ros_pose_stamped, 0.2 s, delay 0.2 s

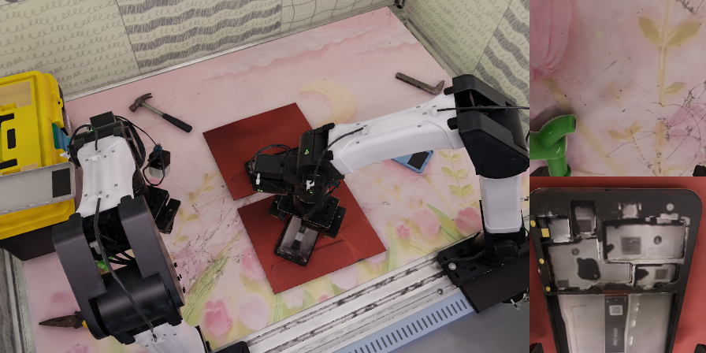R 189 9 32, -1 -1 -100, -73 -69 1, 90. L 291 300 88, -2 0 -100, -65 -76 1, 89. Camera -122 236 837, 47 -21 -86, -40 -92 0
right_pose: {position: {x: 0.1889, y: 0.0093, z: 0.0324}, orientation: {x: 0.919, y: -0.395, z: -0.001, w: 0.006}}
right_gripper: {position: 0.0900}
left_pose: {position: {x: 0.2913, y: 0.3005, z: 0.0878}, orientation: {x: 0.937, y: -0.348, z: -0.009, w: 0.001}}
left_gripper: {position: 0.0893}

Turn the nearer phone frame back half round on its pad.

right_pose: {position: {x: 0.1906, y: 0.0118, z: 0.0156}, orientation: {x: 0.917, y: -0.399, z: -0.001, w: 0.008}}
right_gripper: {position: 0.0903}
left_pose: {position: {x: 0.2914, y: 0.3005, z: 0.0877}, orientation: {x: 0.937, y: -0.348, z: -0.009, w: 0.001}}
left_gripper: {position: 0.0906}
